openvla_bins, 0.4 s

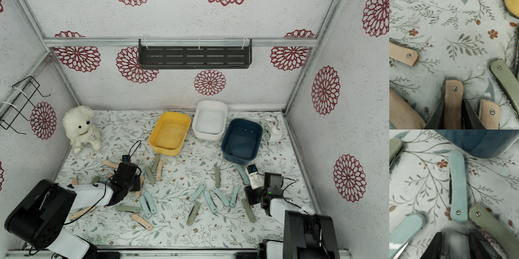R 236 254 934, -19 5 98, 95 -23 20, 36. L -276 219 965, -5 1 100, 100 -5 5, 22. Camera 893, 0 -64 -77

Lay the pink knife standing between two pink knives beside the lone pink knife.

119 87 135 129 123 124 99 173 101 116 128 132 133 0
